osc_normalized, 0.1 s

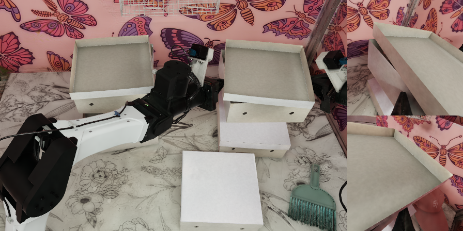R 438 -340 255, 69 65 -31, 72 -64 27, 0. L 433 -124 248, 62 -76 -22, -66 -65 37, 0. Camera -117 1 803, 62 -1 -78, 0 -100 1

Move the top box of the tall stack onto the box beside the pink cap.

[0.017, -0.023, -0.114, 0.002, 0.004, -0.012, 1.00, 0.037, -0.027, -0.116, 0.005, 0.005, -0.016, 0.99]
